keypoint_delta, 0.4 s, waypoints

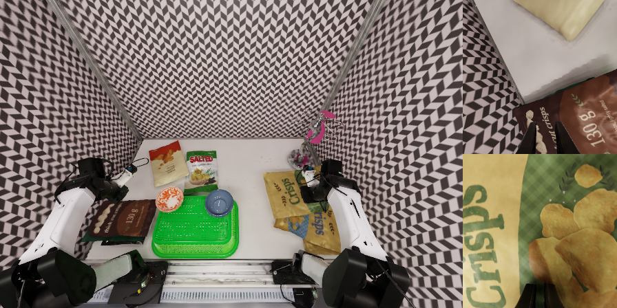R 318 654 307, 1 94 34, 99 -4 10, 6. L -475 630 322, -17 89 41, 82 37 -45, 19. Camera 793, -1 77 64, 100 1 0

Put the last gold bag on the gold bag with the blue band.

R527519444506502497497504489 L500500500504502498496499502
